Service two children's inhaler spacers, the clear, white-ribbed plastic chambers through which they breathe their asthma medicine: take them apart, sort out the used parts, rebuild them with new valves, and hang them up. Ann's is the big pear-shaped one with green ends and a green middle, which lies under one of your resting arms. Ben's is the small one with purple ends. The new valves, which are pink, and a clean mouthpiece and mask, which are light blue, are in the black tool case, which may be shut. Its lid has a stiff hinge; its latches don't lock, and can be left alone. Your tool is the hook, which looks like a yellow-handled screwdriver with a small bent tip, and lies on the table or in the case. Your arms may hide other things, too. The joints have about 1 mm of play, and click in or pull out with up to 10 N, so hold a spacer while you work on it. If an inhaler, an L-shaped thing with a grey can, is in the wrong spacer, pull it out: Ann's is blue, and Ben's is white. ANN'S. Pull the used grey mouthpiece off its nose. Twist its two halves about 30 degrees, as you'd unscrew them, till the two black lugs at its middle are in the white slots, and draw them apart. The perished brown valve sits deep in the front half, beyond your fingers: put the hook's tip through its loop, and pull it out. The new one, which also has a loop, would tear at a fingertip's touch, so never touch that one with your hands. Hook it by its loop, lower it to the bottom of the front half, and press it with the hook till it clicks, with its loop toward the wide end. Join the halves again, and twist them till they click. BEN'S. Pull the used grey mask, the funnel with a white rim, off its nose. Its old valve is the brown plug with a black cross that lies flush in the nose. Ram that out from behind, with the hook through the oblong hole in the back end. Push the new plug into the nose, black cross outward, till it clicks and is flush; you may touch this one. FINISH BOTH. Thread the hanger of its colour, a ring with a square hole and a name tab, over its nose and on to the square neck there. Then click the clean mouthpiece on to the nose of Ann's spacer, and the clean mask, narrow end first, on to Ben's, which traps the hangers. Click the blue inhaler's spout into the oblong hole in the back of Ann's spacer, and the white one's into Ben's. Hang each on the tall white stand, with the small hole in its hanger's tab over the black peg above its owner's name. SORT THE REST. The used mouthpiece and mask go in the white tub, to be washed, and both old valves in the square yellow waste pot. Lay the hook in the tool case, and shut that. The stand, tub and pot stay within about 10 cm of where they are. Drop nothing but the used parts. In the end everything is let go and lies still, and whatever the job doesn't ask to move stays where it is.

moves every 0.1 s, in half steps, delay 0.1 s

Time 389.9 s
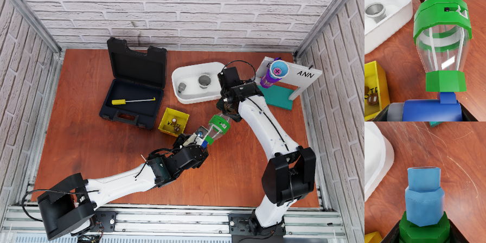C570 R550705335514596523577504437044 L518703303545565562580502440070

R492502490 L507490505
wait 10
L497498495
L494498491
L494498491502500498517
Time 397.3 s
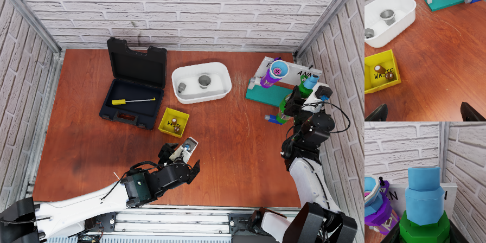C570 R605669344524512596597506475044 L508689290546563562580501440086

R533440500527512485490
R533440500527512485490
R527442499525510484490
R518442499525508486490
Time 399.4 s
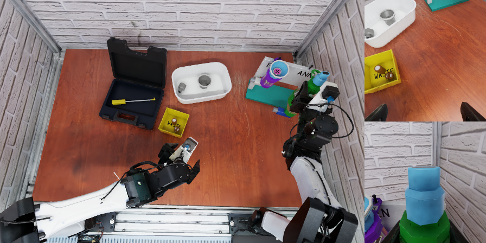C570 R610664346529501596596502471044 L508689290546563562580501440086

R511488543
R508470536509500497490
R506464523511500496490
R504464521511500496490
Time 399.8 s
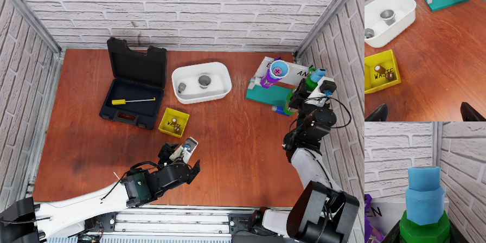C570 R612667350529504596596502471044 L508689290546563562580501440086

R502468521511500498490
R504470523509500497490
R504472523509500497490
R504472523509500497490
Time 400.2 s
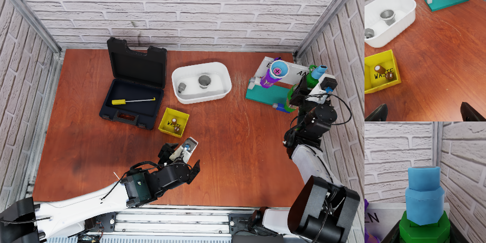C570 R613666353529503596596502471044 L508689290546563562580501440086

R502476523509500497490
R499474516509500497490
R498472510509500497490
R497468508509500497490
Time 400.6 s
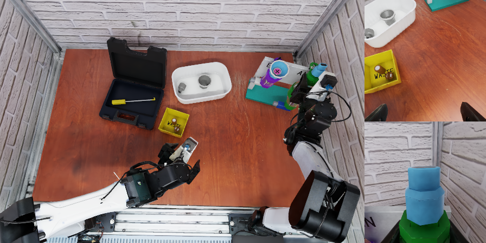C570 R614667355529503596596502471044 L508689290546563562580501440086

R497468508509500497490
R497468508509500497490
R497474506506500499490
R500482502
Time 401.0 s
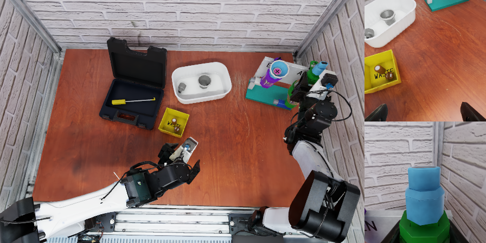C570 R613664356529500596596502471044 L508689290546563562580501440086

R502492500
R502496498
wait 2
R498508500
R496518499
R496522499
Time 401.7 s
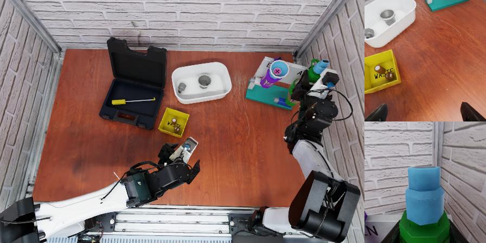C570 R613663356529499596596503471044 L508689290546563562580501440086

R496530499
R498540500
R498546498
R497550495494500501490
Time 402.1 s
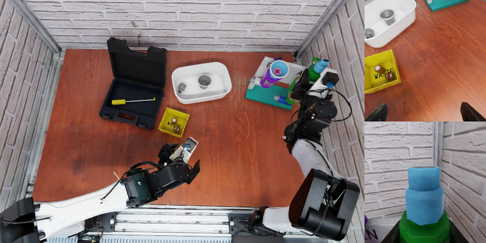C570 R613662357529496596596502471044 L508689290546563562580501440086

R497554495494500501490
R497552495494500501490
R497546495494500501490
R495538495494500501490
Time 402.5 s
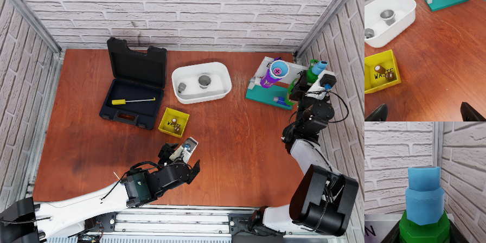C570 R613666357529497596596502471044 L508689290546563562580501440086

R495532493
R495532493494500501490
R497534493494500501490
R497536493492500501490
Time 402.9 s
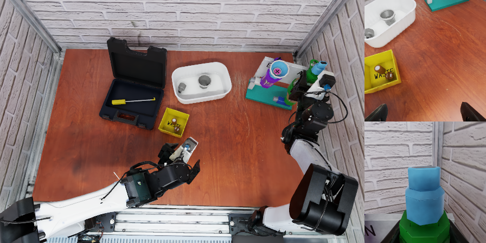C570 R613666357529496595596502471044 L508689290546563562580501440086

R497532495494500501490
R498522500
R498510500
hold
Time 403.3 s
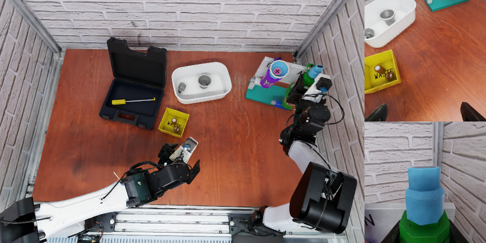C570 R613670356529499596596503471044 L508689290546563562580501440086

R500496500
hold
hold
hold
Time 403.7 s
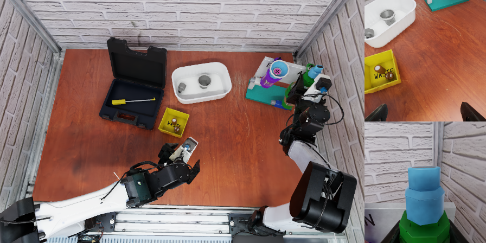C570 R613670356529499596596502471044 L508689290546563562580501440086

hold
R500498498509500497490
R501498496517500495490
R501508496515500495490
R500514498511500498490
R500508498509500497490
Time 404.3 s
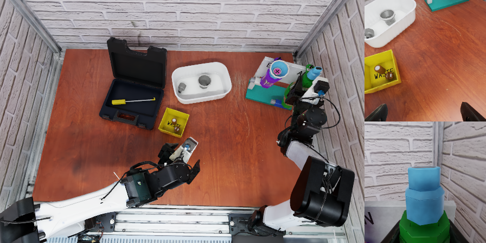C570 R613672356529494595596502471044 L508689290546563562580501440086

R500504498509500497490
R500508498
R502514498
R502514498
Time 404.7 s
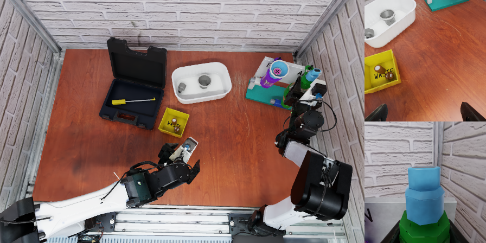C570 R613673356529491595596502471044 L508689290546563562580501440086

R502508498
R502504498
R502504498
R502506498
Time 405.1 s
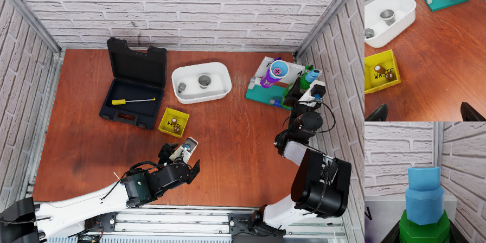C570 R613674356529489595596502471044 L508689290546563562580501440086

R502508498
R502508500
R502508500
R502504500
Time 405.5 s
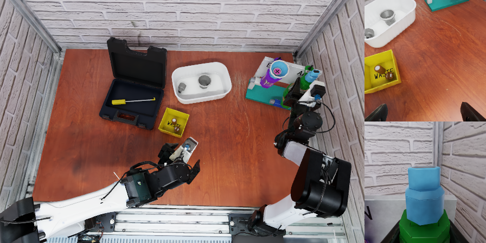C570 R613674356529489595596502471044 L508689290546563562580501440086

hold
hold
hold
R500502500498498502514 L482496523500498500500
L465494549498496500500
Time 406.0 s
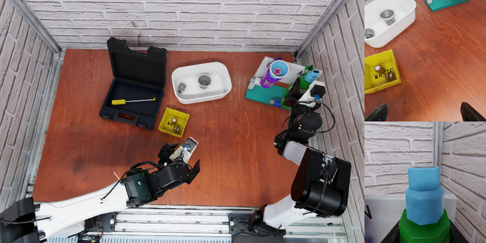C570 R613674356529490595596502471044 L508689290546563562580501440086

L457490557
R498510502495498503506 L450486562500496498500
R500514502493500503506 L453480557501498496500
R500514502493500503500 L456478553
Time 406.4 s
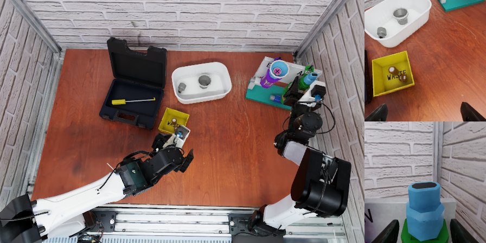C570 R612673356529487595596502471061 L500688301541564564584501445086

R493516481493500503500 L454478555501498496500
R487518457 L453478557501500496500
R484516444 L456474555501500496500
R480512440 L457468559503500494500
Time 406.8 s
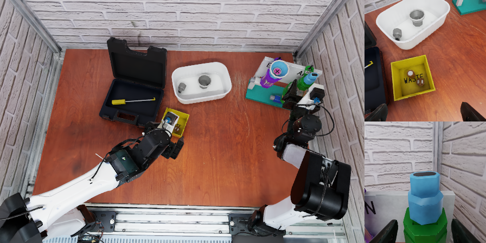C570 R611676351529491595596502471061 L491688312538565565587500450086

R481508438 L459466560503500494500
R482508440 L459472556503500496500
R464506451499498504495 L459476558502498498500
R446504462497496508495 L457484559500498500500
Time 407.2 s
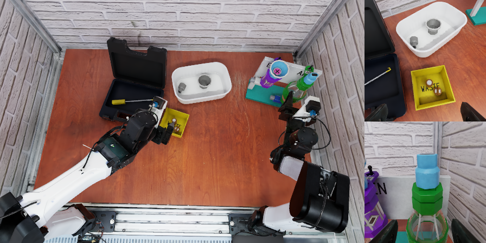C570 R607678342529493595596502471060 L483683323537562569589498454086

R436504470494494509500 L459492558500500500500
R424516480490494510492 L458498555498500502500
R426528485485496514492 L460498552498500502500
R421536486481496515500 L462492552500500500500
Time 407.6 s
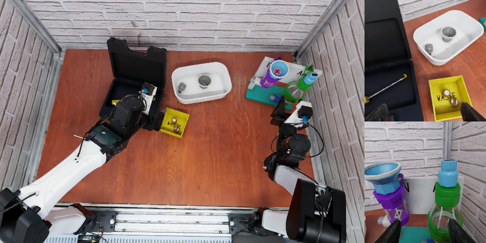C570 R594675338522493597597506478050 L476681333534562571591498458086

R448532487484500511500 L473494538
R450534487482502511492 L473496538500502502500
R445540490480502511492 L472496542500502500500
R425542489477500512500 L464494552500498500500
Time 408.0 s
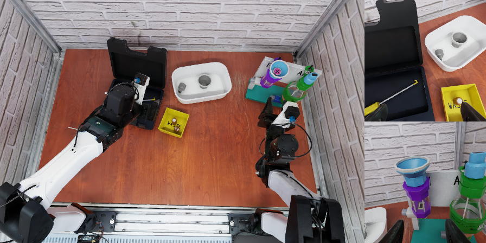C570 R583676337518498598598510482045 L471680340532561572592498460086

R449538489482502509500 L469498539
R453538490481504507493 L473496538
R449538491481504507493 L473496538498502500500
R430536492481500507500 L465494549500500500500
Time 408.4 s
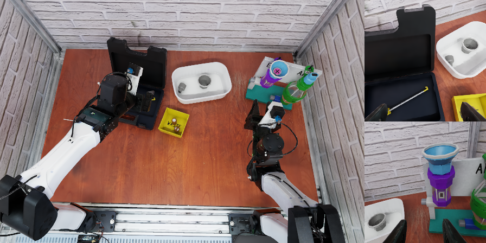C570 R569680336513506599598513486037 L465678348530561573593498463086

R446524494487502506500 L471500535
R451518499487504504492 L472502534498500500500
R445516500489504504492 L473500536
R429520501487500506495 L467496547500500500500
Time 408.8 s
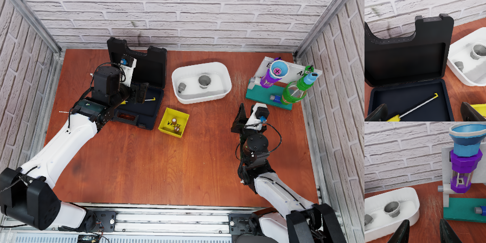C570 R557682335509512599598515489030 L460677355528560575594498466086

R447524503487502504500 L471498535
R451532503484504501493 L474500532498500500500
R445534502484504499493 L474500534498500500500
R427536501482500499500 L468498543
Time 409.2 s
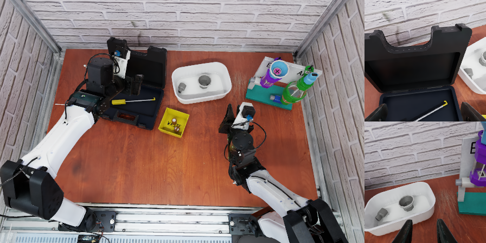C570 R545684335505517598598518492024 L455676362527559576595498469086

R447532501486502499500 L472502532498500500500
R449532501486502498492 L475504528498500502500
R443532502486502498492 L477504528498500500500
R422534502484498497500 L473500538
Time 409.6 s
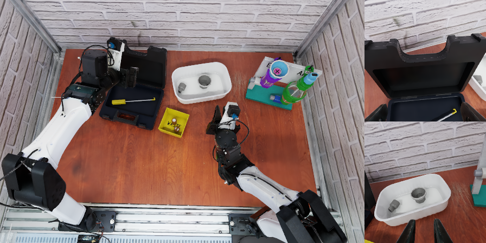C570 R536687335502522598598518494018 L451675367525558577596498471086

R438530503486500498500 L472504532500500500500
R443532502487502496493 L472504530
R441536502485502493493 L475504528498500502500
R425538501485500491500 L473500538500500500500
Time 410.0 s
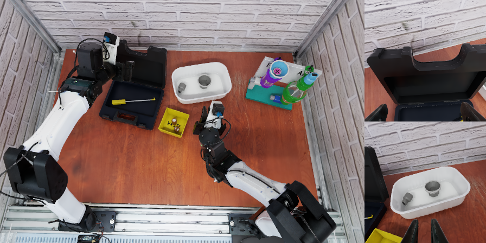C570 R522690335497528596598519497010 L446674374523558578596498473086

R445534500487500492500 L477502528
R447536499487500492500 L477506526
R443538500488500490500 L477508526498500500500
R425540501488498490500 L474504534
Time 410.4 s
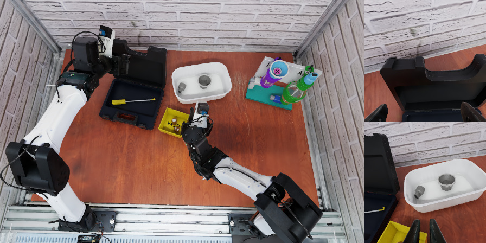C570 R510693335494532595598517500010 L443673379521556580597499475086

R441538498490500490500 L477508524
R446538496490500490495 L477510524498500502500
R443538498490502488495 L478514522
R425540501490500488500 L476514530498500500500
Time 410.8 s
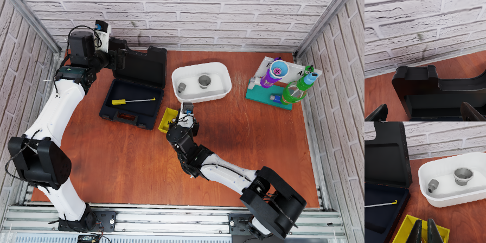C570 R500696335491535593599516503003 L440672384520556581597499477086

R441538498490500488500 L478516522
R446542494490500486496 L484516511
R446542496491500484500 L494512501
R427544497491498484500 L498508500
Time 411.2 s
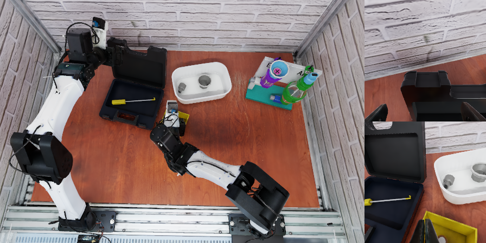C570 R487698335489539592599514506000 L437673387518556581598499478086

R444542494492498486500 L500508500
R446544492493498484500 L498508502
R444544494493498482500 L498506502
R427546497493498482500 L498506500
